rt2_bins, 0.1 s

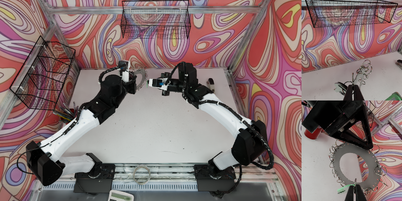R 324 16 339, 34 91 -23, 76 -13 64, 2. L 350 103 364, 93 -31 -19, -31 -95 0, 2. Camera -184 -1 937, 56 2 -83, 1 -100 -2

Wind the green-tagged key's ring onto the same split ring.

0 130 133 128 128 126 129 255 128 128 128 128 128 128 255
